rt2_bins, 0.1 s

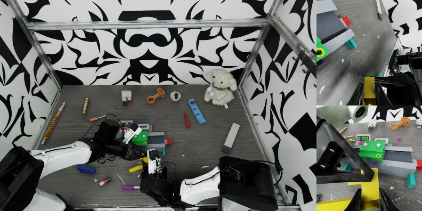R 196 -4 95, 85 36 -39, 31 -93 -18, 26. L 223 14 114, 1 -85 -52, -49 -46 74, 15. Camera -130 -47 861, 64 -1 -77, -1 -100 0

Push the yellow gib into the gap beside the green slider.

0 128 129 128 128 129 128 224 128 128 128 127 129 127 255
